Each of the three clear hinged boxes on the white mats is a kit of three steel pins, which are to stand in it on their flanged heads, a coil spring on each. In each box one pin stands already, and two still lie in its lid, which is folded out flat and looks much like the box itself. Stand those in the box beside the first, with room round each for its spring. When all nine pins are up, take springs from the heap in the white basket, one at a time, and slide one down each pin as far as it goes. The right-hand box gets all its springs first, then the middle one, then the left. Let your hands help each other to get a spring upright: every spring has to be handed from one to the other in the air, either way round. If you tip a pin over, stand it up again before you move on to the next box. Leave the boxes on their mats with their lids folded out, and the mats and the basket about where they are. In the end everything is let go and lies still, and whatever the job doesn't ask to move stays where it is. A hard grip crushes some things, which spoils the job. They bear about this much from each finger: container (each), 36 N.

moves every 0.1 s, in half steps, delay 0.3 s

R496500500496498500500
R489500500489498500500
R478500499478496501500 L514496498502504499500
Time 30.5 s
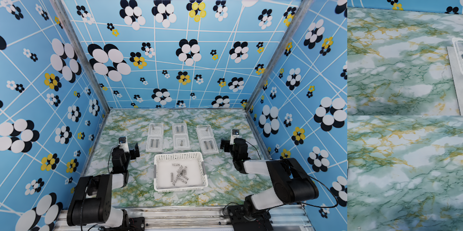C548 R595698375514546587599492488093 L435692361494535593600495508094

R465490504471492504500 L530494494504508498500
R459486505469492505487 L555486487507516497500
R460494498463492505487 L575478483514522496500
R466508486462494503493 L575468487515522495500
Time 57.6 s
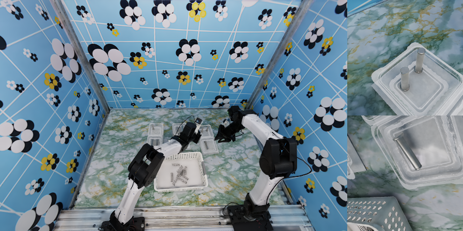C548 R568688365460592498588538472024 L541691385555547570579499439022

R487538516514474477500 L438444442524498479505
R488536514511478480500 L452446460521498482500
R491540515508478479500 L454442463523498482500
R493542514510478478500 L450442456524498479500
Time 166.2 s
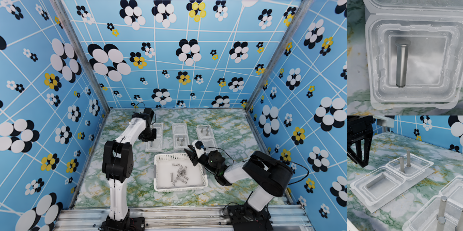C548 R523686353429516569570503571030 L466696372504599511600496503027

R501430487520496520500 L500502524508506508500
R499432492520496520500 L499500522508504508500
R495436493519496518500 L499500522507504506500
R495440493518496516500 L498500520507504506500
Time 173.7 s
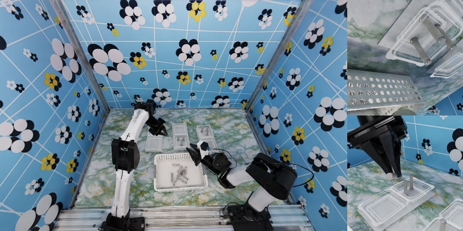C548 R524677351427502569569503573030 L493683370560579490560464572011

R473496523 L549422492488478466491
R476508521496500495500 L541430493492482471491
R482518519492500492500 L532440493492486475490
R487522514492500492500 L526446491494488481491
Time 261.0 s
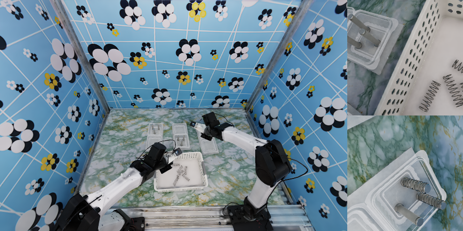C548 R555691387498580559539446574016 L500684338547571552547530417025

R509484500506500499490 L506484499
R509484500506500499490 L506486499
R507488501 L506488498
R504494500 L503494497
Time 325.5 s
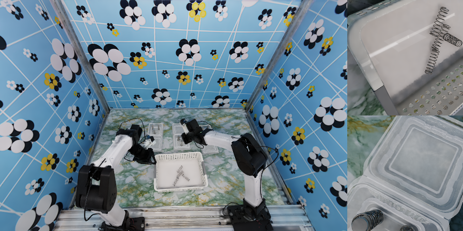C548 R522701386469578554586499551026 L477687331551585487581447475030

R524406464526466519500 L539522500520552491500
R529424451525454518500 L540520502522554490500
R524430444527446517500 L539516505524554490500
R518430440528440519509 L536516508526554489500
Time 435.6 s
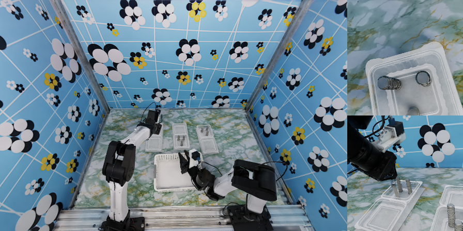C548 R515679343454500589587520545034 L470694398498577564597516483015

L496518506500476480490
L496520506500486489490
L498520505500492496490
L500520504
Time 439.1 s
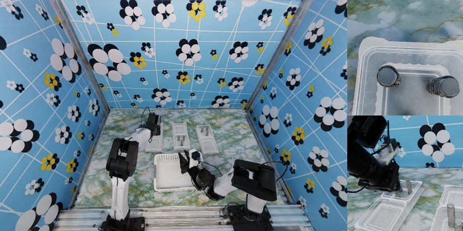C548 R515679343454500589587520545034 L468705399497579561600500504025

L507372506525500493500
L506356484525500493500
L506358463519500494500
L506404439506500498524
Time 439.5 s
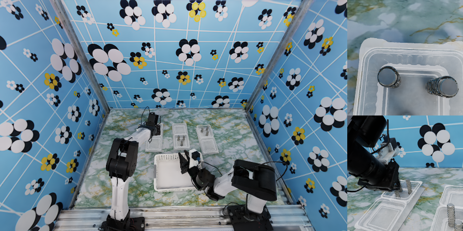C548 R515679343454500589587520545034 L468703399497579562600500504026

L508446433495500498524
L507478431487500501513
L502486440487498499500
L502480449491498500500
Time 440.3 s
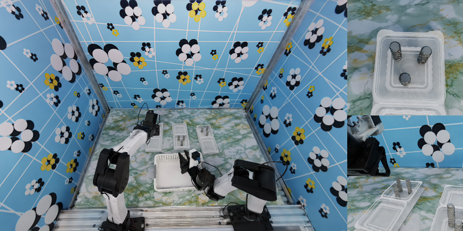C548 R515679343454500589587520545034 L469686386497578563600501503049

L503472472
L504470474498498496500
L504472474
L505472481
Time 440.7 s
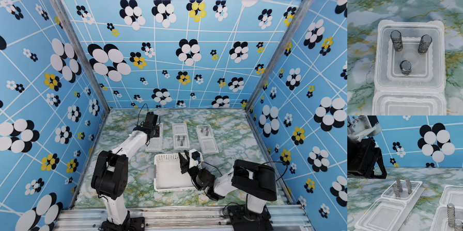C548 R515679343454500589587520545034 L469686383497579561600502503049

L504472485
L502472490
L503472492505498496500
L503472492505498496500
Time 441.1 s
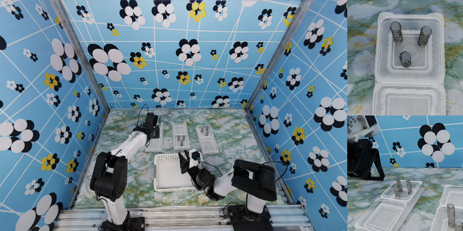C548 R515679343454500589587520545034 L469686381497580559600502503049

L503472492505498496500
L504472494
L503482497
L501496497
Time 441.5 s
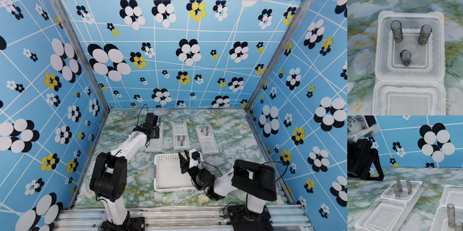C548 R515679343454500589587520545034 L469685381497580560600501503049

hold
hold
hold
hold
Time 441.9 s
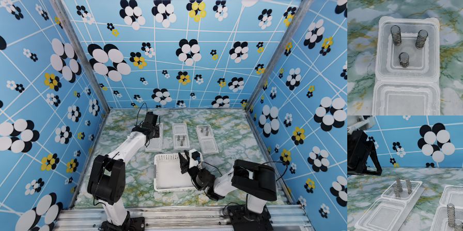C548 R515679343454500589587520545034 L469682380498579561600500504049

hold
hold
hold
hold
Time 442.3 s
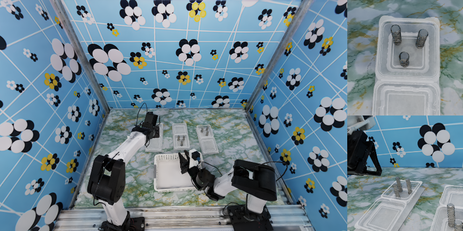C548 R515679343454500589587520545034 L469682380498579561600500504049

hold
hold
hold
hold
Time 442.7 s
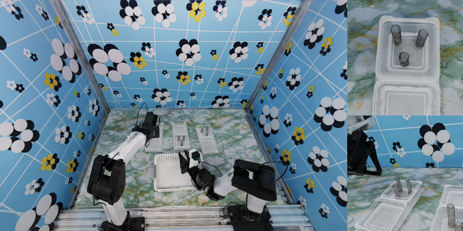C548 R515679343454500589587520545034 L469682380498579561600500504049

hold
hold
hold
hold
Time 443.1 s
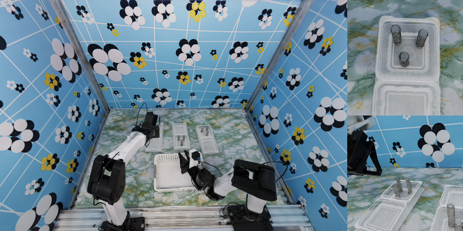C548 R515679343454500589587520545034 L469682380498579561600500504049

done
